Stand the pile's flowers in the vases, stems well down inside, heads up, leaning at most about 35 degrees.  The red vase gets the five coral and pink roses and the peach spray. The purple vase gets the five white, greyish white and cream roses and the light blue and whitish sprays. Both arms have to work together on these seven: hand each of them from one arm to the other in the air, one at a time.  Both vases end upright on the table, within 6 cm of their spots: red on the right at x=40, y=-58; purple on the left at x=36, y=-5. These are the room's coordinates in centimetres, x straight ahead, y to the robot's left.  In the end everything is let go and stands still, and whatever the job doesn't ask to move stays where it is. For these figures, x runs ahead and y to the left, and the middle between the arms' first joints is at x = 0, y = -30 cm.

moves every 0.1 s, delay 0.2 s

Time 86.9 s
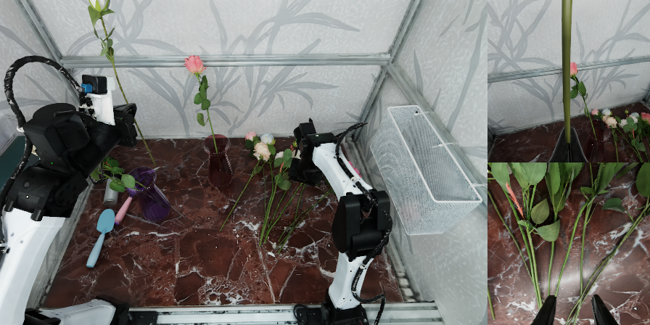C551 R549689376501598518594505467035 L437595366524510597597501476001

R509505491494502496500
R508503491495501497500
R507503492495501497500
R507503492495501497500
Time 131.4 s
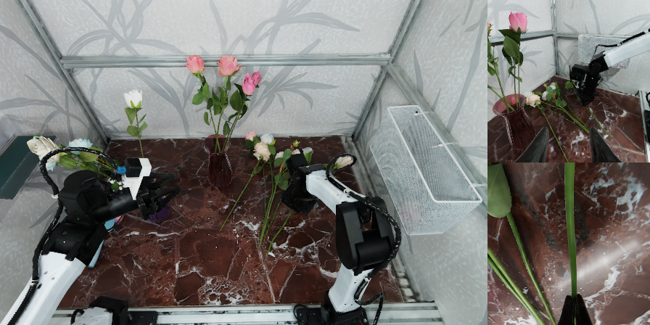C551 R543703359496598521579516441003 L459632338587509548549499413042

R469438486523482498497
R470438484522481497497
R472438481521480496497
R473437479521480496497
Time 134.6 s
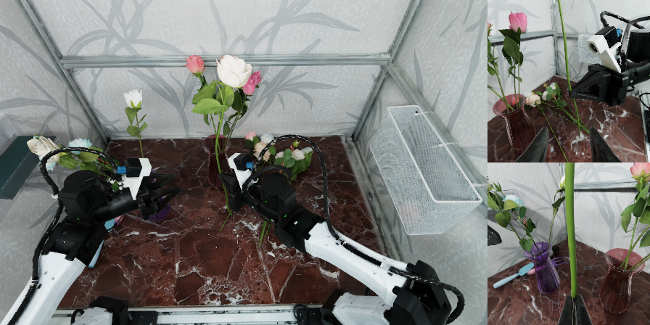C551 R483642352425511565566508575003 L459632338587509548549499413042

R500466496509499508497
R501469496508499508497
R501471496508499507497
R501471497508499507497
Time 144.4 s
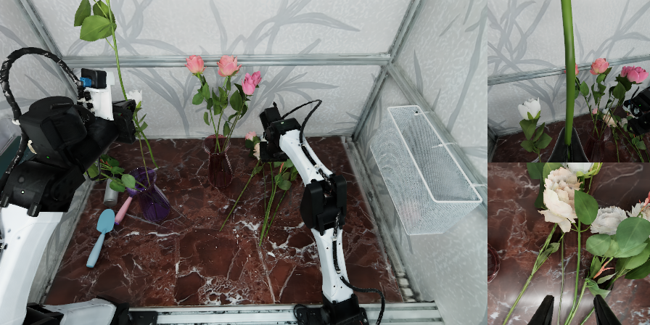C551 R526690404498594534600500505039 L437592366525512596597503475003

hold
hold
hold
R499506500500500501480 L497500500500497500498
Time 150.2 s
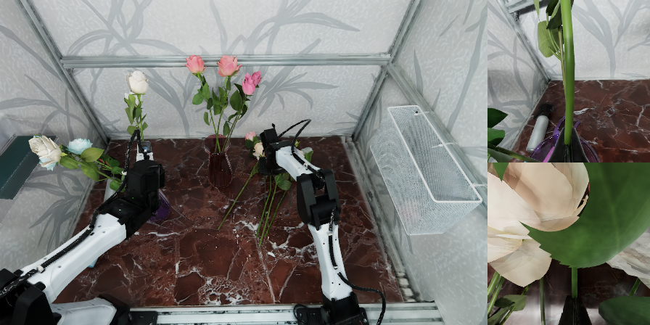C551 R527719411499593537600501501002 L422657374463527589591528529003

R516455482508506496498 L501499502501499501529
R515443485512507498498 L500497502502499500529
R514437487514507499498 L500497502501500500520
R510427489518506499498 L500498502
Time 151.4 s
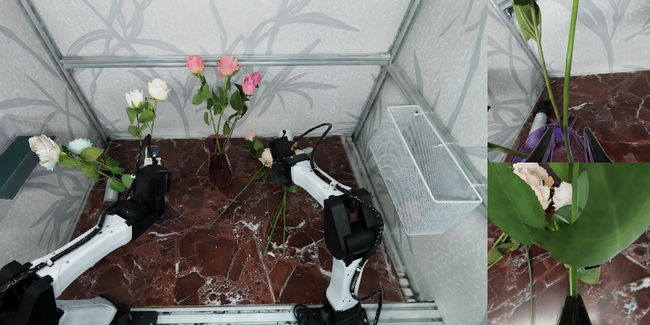C551 R538694387514584552599489490002 L425660373464527589591533527030

R493437476520499499498 L508499464
R493441483518499500498 L503500472500497499500
R492438485520499501498 L501501472499497499511
R492440483520499500498 L502502470499499499511
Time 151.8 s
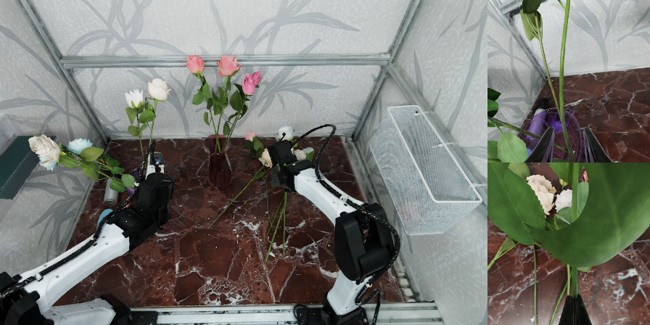C551 R537687382515580558599487491002 L429659366466526590591532525030

R491439475521497500498 L507500463499501498506
R492444481519498501498 L502499471
R493441482520498501498 L500498480499503498500
R491441482521498500498 L500498487498507498500
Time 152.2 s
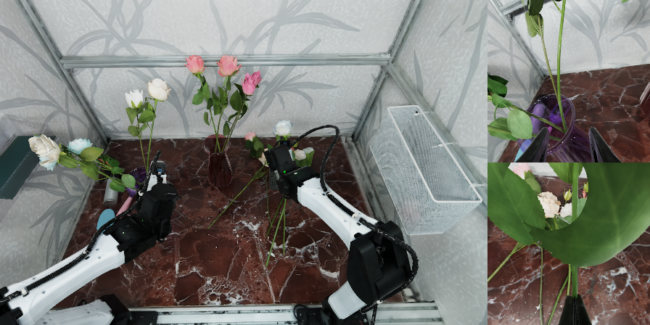C551 R535677376515572567599486493002 L433657358469526591592530523041

R488439475522496499498 L504496487498512497500
R492445481520497501498 L505497490498511497500
R494443481521497501498 L508498492498513498500
R493442480521497501498 L511500493497515498500
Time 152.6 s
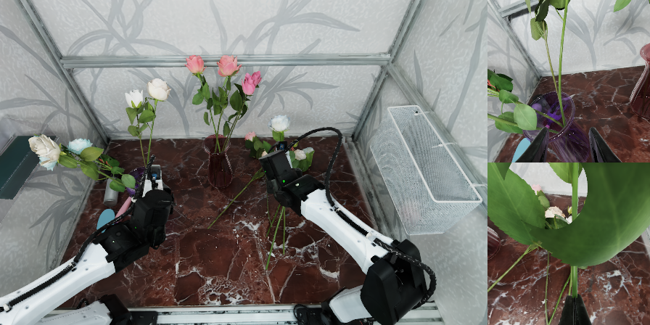C551 R530666369513562577599484496002 L434654353476525594595525517041

R489439474522495500498 L512499492498518498500
R492445480520496502498 L510498493498514498500
R493444481521496502498 L510497493499515498500
R491445480521494502498 L512496494498517497500
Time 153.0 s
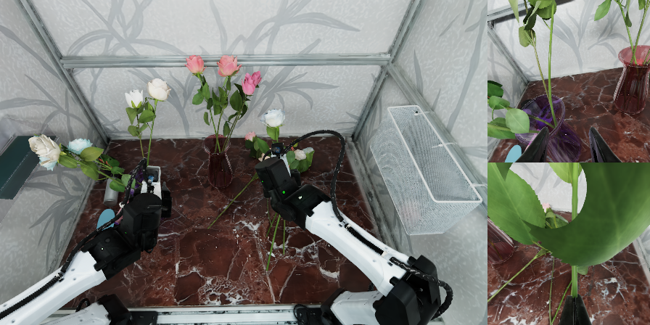C551 R527658364511553584598482498002 L437653352488526596597523506041

R486444477521492503498 L511495493499518497500
R483439478523489505498 L514491491499521496500
R481437480525487507498 L518491489499524495500
R486447484521489506498 L516495491498520497500
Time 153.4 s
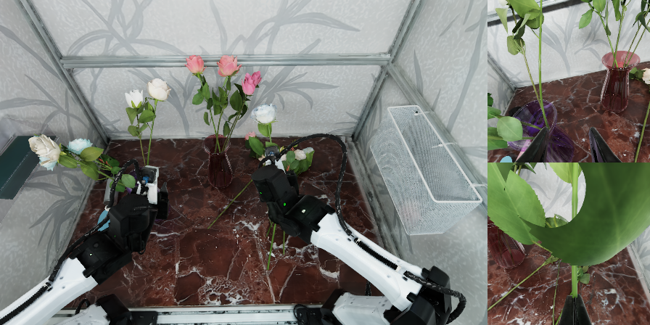C551 R521648359504540592598480505002 L439649350504525597598518491041

R482449487521486508498 L518493489499522496500
R478448489521484509498 L520491488499525495500
R470447487522479511498 L521486486500528494500
R465443486522475512498 L524482484501530493500
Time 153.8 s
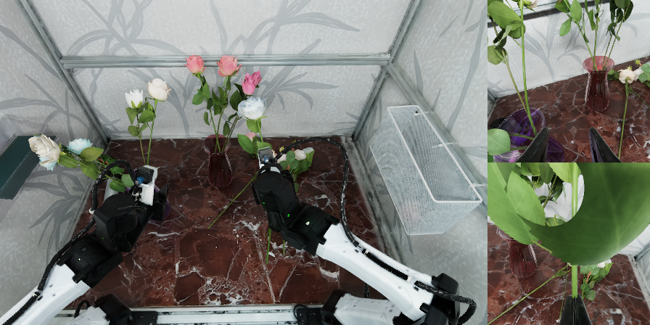C551 R516642357494529596597479513002 L442647349520525595596515476041

R464441485523473513498 L527479482501532493500
R464439484523472513498 L528476480502533492500
R464438482524472513498 L528473479503533491500
R463438482524472513498 L528474478503534491500
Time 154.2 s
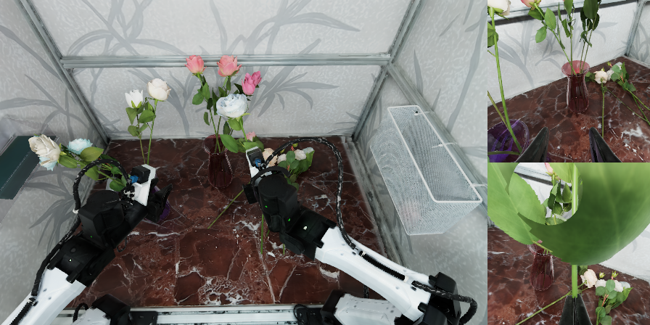C551 R505637357473517595593480530002 L446645347542523588589509455041

R463441482524472512498 L528473478503534491500
R465444482523473511498 L527469478505534491500
R478449481519479510498 L522474480505526493500
R481447479519480511498 L519475481505522494500
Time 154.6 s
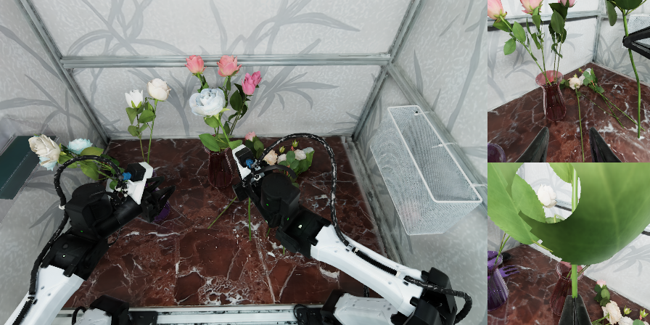C551 R491629356448501585583480551002 L452640344568518571572501431041

R484444479519482511498 L515477482505519494500
R484445480519482511498 L511475485505517494500
R491448481517486511498 L508479488505512496500
R495444481517488511498 L507481489504510496500
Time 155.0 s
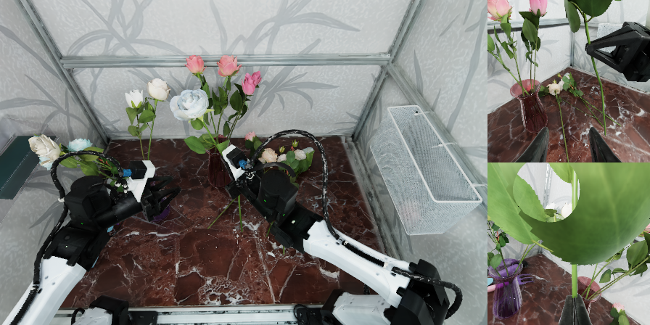C551 R483627355435495576575478563002 L456638341580514558559498419041

R497440480517489512498 L505482489504508497500
R497441481516490512498 L504484491503507497500
R498444481515490511498 L503484492503506497500
R501447481514491510498 L502485493503506497500
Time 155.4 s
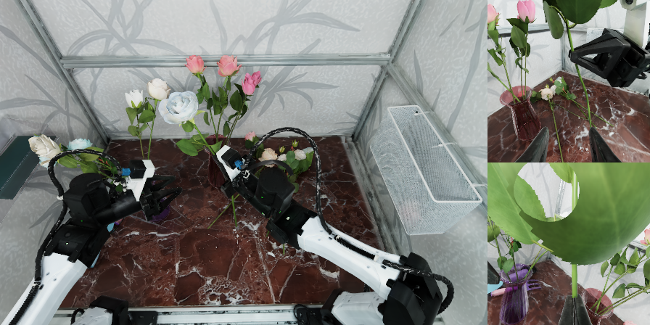C551 R479625355428489569569476568002 L458636340584512553553498415041

R502448482514492510498 L502486494502505497500
R501448482514492510498 L501487494502504498500
R501449482514493510498 L501487494502503498500
R504451482513494509498 L500487494502503498500
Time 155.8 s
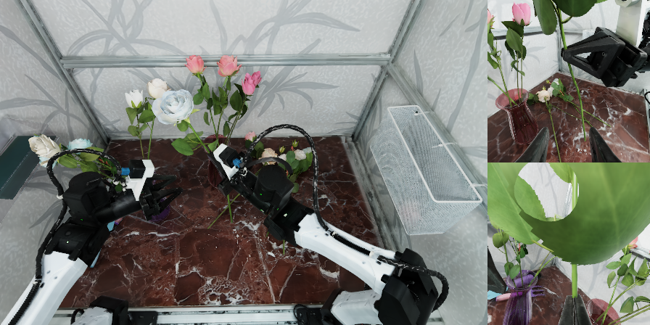C551 R477623354425486565566476571002 L458635340585511551551498414041

R507452482512496509498 L500487495502502498500
R509452483512497509498 L500489495
R510453484511497509498 L500493496
R510454484511497509498 L500497497
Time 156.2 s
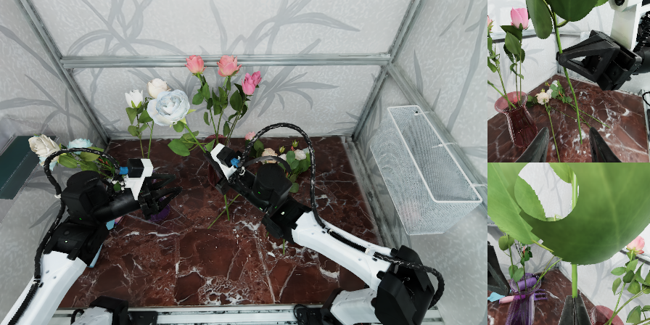C551 R475622354423485561563475573002 L459633339586510549550499413041

R510455484511498509498 L500499499
R510459485510498508498
R509469487507499506498
R506480491504499504498
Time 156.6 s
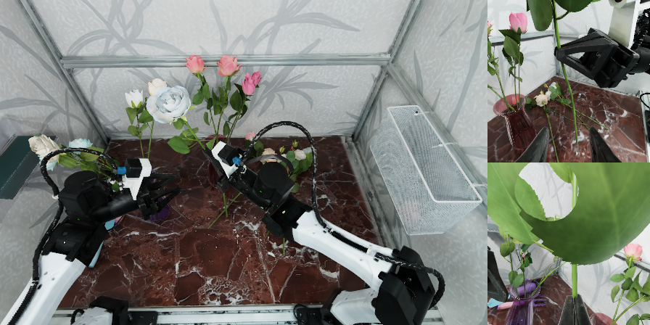C551 R476616352422478559563473573002 L459632338587509549549499413041

R502494496
R498505500
R497509502
R497509503
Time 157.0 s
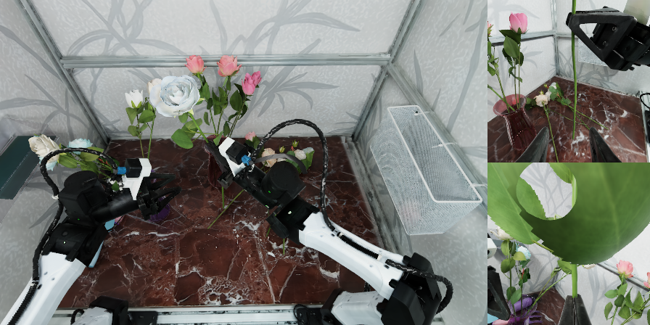C551 R478608350423470557564473572002 L459632338587509549549499413041

R498509503
R498508502
R498508502
R498508503
R498507503
R498507502
R498506502
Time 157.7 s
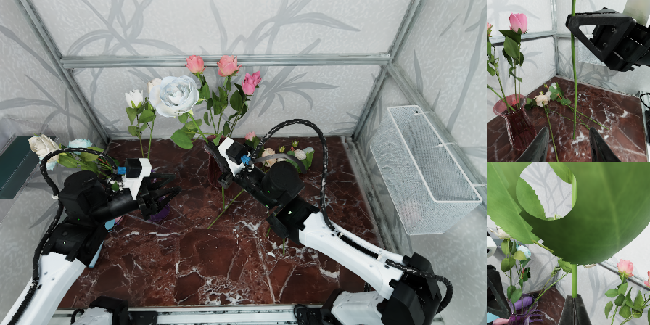C551 R478609350423471557564473572002 L459632338587509549549499413041

R499504501
R500503501
R500502501
R500502501
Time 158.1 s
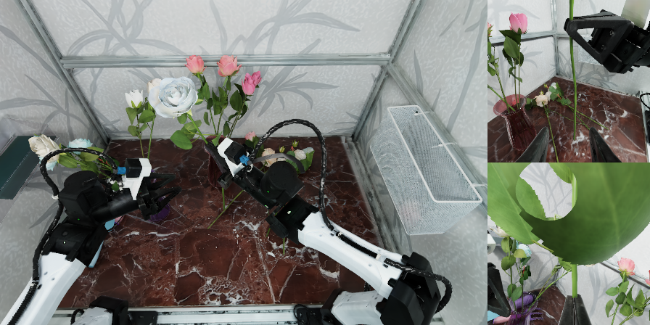C551 R477610350423472557563473572002 L459632338587509549549499413041

hold
hold
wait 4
L506500502500500498489
L511500504501500495489
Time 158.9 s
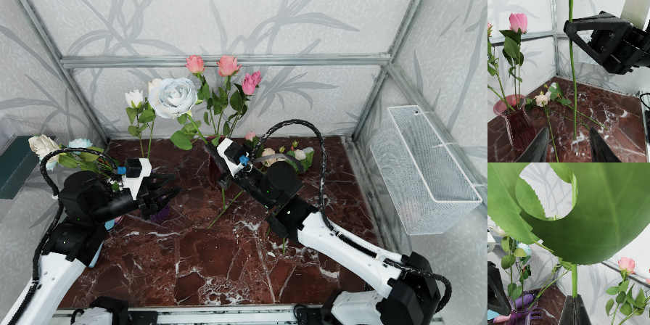C551 R477610350423473558564473572002 L459632338587509549549499413041

L521500509502500490493
L530502514502500487500
L536498519503498483500
L538492521505497481500
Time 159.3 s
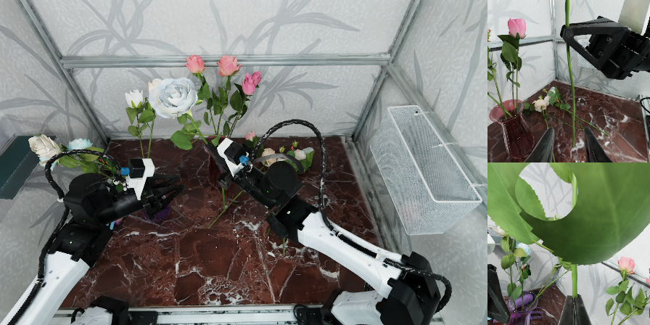C551 R477610350423473558564473572002 L463632339588504548548498412030

L529487518506496482500
L527481519506495484500
L528478519506495485500
L522482514505496489500
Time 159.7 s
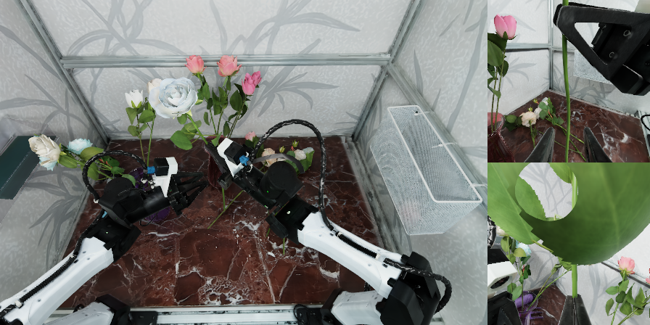C551 R477610350423473558564473572002 L476635345587490548547492412030

L520480514504497492500
L518476514505497493500
L519477512504498495500
L516486510502499497500
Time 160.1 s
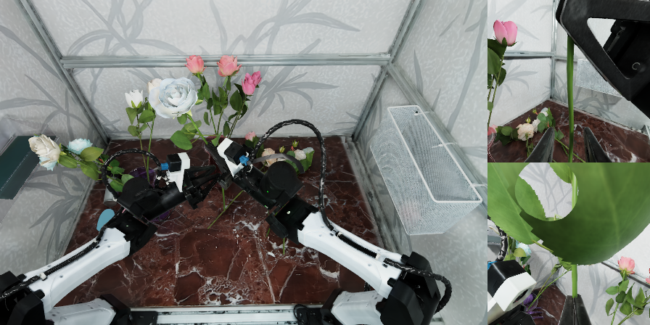C551 R477610350423473558564473572002 L483634349586484549548491413030

L509492506501499498470
L505494503501499498470
L504495501501499499489
L503495503
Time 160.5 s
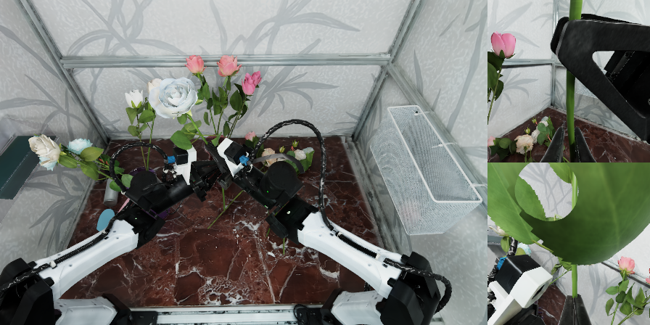C551 R477610350423473558564473572002 L487630352585481549548491413007

L503495502
L503495502
R500500499500500500534 L502495502
R500500499500500500534 L502495502
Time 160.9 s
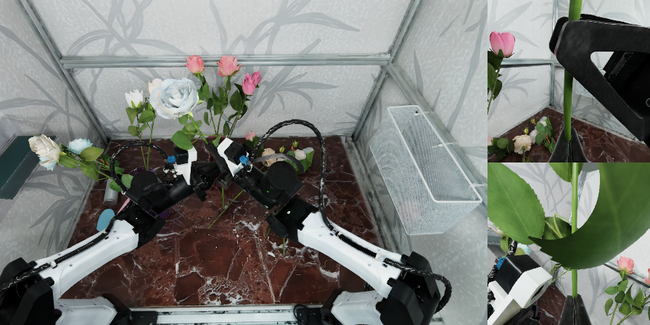C551 R477610351423473558564473572002 L487630352585481549548490413002

R500500499500500500523 L501497501
hold
L500502499
L500502499
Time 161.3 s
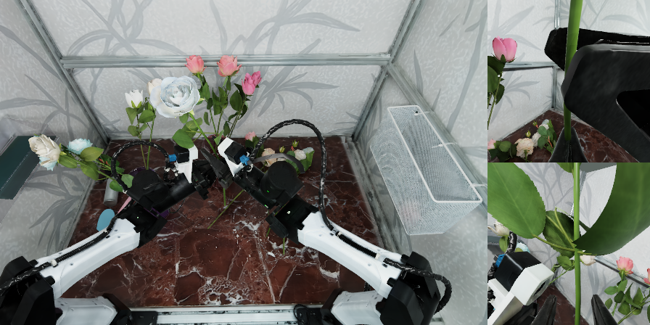C551 R478610351423472558564473572035 L488628353584479550550491414002

R507501493 L500502499
R515502487 L500502499
R527505481499501500505 L497500499
R536502477498502500505 L494498500499499500499
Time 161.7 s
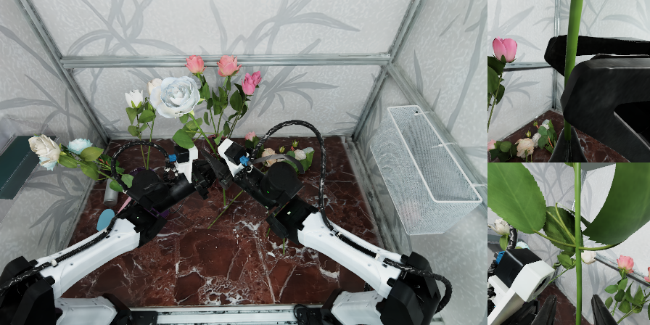C551 R478612350423474558564473572035 L488628353584479551550492414002

R537502478497502501500 L493497500499498500499
R533513489490506499500 L484491502500494500499
R529526502482509496500 L475484504500490500499
R525536511478512494500 L464477506500485499499
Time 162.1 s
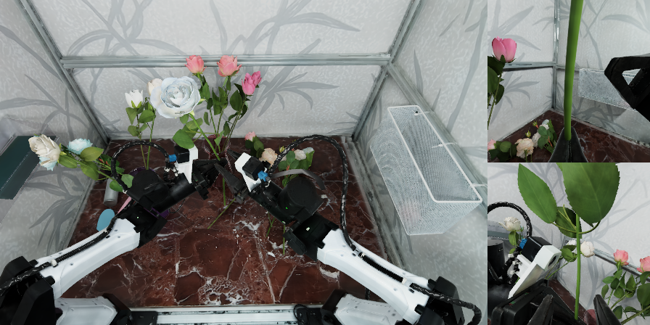C551 R489613341424474559565474572039 L488628353584480551550492414002

R523540515476513494500 L459473508500482499499
R519535514480511495500 L465478508500484500499
R518531512481511496500 L464480510499483500499
R519528511482510496500 L463483511498482501499
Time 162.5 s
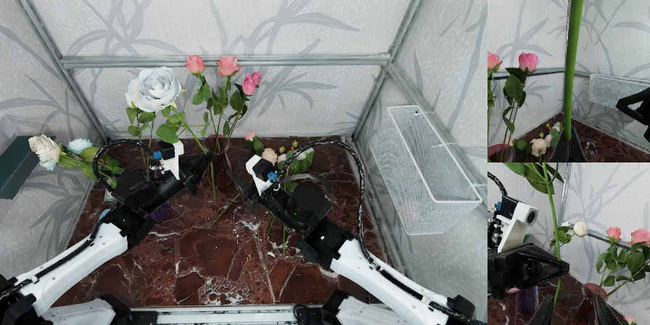C551 R494621343428489569570483570039 L479621354577477560560493420002

R520525509483511497500 L459481512498480501499
R521521509484511497500 L456477511499479501499
R521518508484511498500 L455476510499479500499
R522514509485511499500 L455478510498479500499
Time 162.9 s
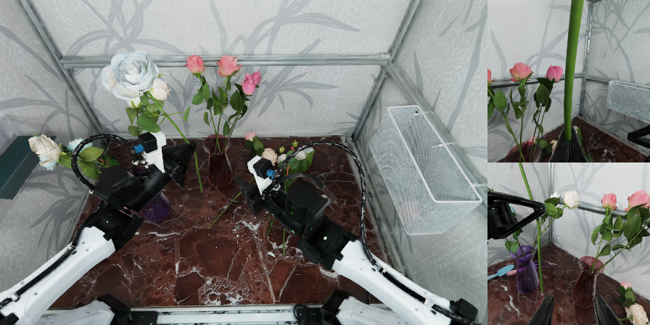C551 R498632345435507575575491566039 L468614357566476571572493431002

R523512509485511499500 L456480510498479501499
R522512509484512499500 L456480510498480501499
R519511508485510499500 L461484509498482501499
R520517509483511498500 L461484508497482500499
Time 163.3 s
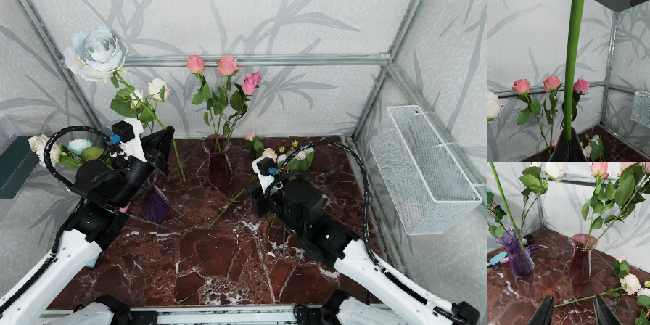C551 R503640347443523579581498559039 L456605360550474582584494446002

R523522509480513497500 L462484507497482500499
R525526510478514497500 L463484505498483500499
R525527509477515496500 L466486504498485500499
R526529509477515496500 L473492504498488501499
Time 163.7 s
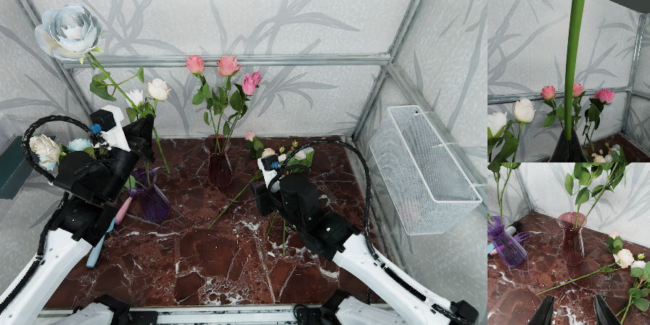C551 R509648350453539579587504550039 L445598362535473590592493462002

R526529508477515496500 L479496503497491501499
R526529508477515496500 L487500502497494501499
R526528507477514496500 L492503501497496501499
R524528506477514497500 L494504501497497501499
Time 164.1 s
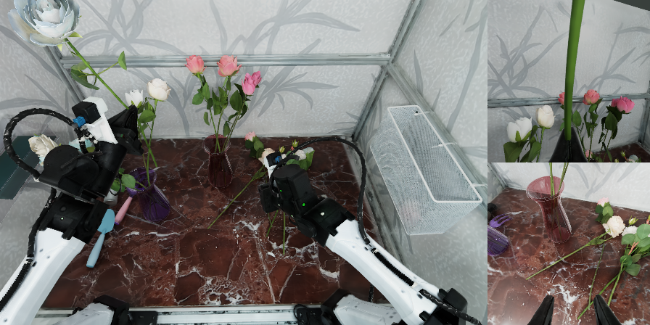C551 R516659353467560573593509535039 L438593363525472593596493472002

R524528505477513497500 L495504501498498500499
R522528504477513497500 L496503500
R522527504476513497500 L496502500
R521527504476513497500 L496502500
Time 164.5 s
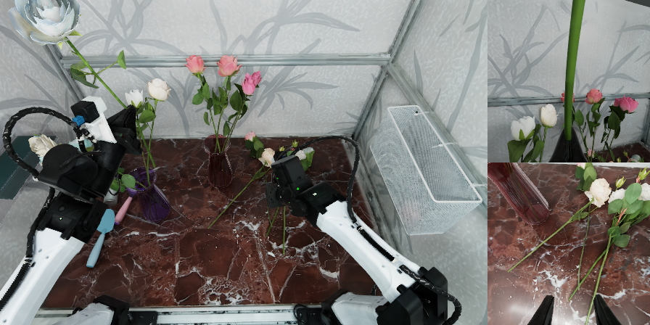C551 R523670356482578560598509518039 L437594364524473593596493473002

R521527503476513497500 L497502500
R520526502478512497500 L498500499
R518523500480511498500
R515517499483509499500 L500499498
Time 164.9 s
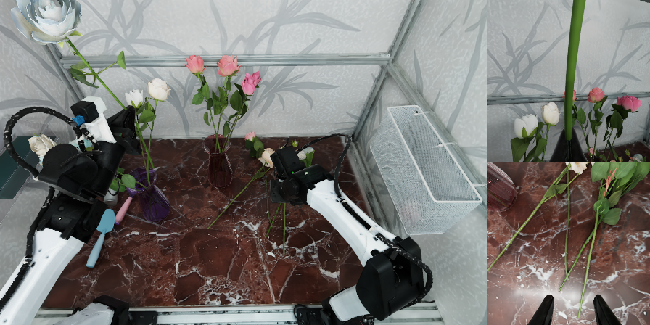C551 R530680359493591541600506503039 L436594364523475594596493475002

R510508498489506500500 L500498498
R508505499491505500500 L500498498
R507504499491505500500
R508505502491505500500
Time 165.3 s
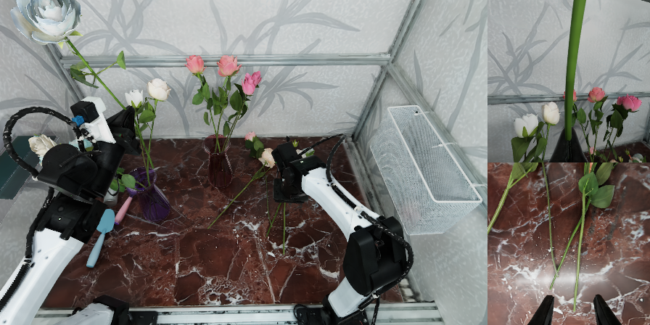C551 R534687359499597526600502494039 L436594364523475594597493475002

R508506501491505500500
R507504499492505500500
R506503499493504500500
R506503500493504500500
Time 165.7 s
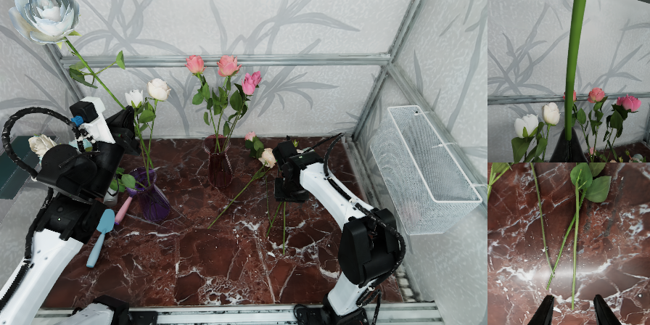C551 R536690360501598520600501490039 L436594364523475594597493475002

R506503500493504500500
R505501500495504500500
R504499499496503500500
R503497498497502501500
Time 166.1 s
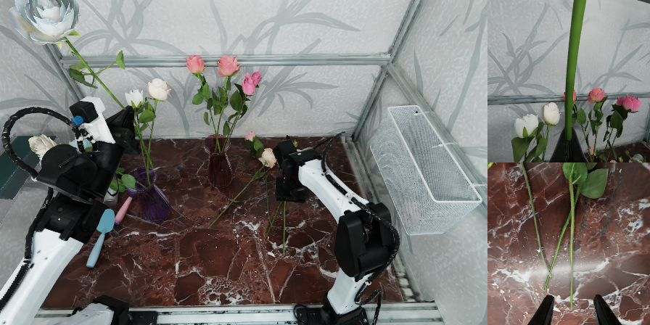C551 R537692360503599515599499487039 L436594364523475594597493475002

R503496499
R503497499
R502497500
R502498500
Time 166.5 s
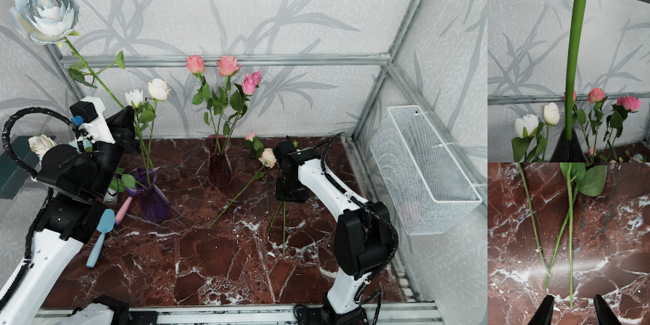C551 R537692360503599514599499486039 L436594364523475594597493475002

hold
hold
hold
hold
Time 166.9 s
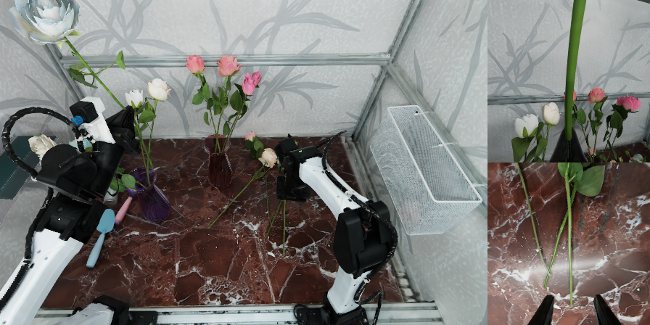C551 R538691360503599512599499485039 L436594364523475594597493475002

hold
hold
R500506503499500500481 L497501501500497500499
R500512506498500500481 L494502502500495500499
